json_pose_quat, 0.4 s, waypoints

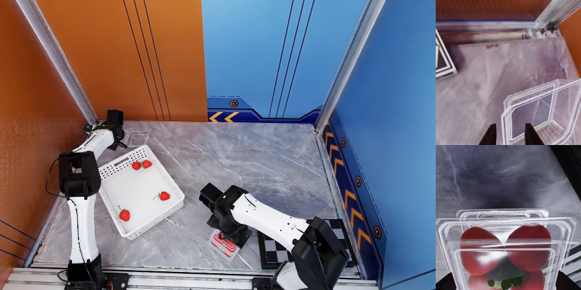R 152 -128 90, 0 -1 -100, -58 -82 1, 90. L 582 431 64, 44 54 -72, 90 -26 36, 27. Camera -141 -108 920, 64 3 -77, 3 -100 -1
{"right": {"position": [0.152, -0.128, 0.090], "rotation": [0.007, 0.953, -0.303, 0.002], "gripper": 0.090}, "left": {"position": [0.582, 0.431, 0.064], "rotation": [0.067, -0.700, -0.607, -0.371], "gripper": 0.027}}

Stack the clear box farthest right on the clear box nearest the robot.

{"right": {"position": [0.151, -0.128, 0.091], "rotation": [0.006, 0.953, -0.303, 0.000], "gripper": 0.094}, "left": {"position": [0.581, 0.431, 0.064], "rotation": [0.069, -0.701, -0.606, -0.368], "gripper": 0.003}}
